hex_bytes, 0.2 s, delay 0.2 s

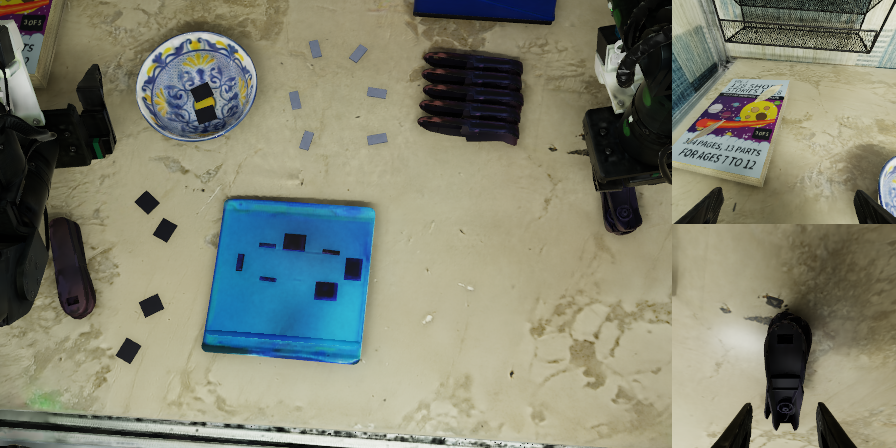R 239 804 305, 1 100 -3, 99 0 15, 45. L -311 773 396, -5 42 91, 100 -1 6, 92. Camera 860, -4 95 31, 100 4 0

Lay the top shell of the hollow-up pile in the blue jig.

7FB7FA83D807801800859800800800800800800000
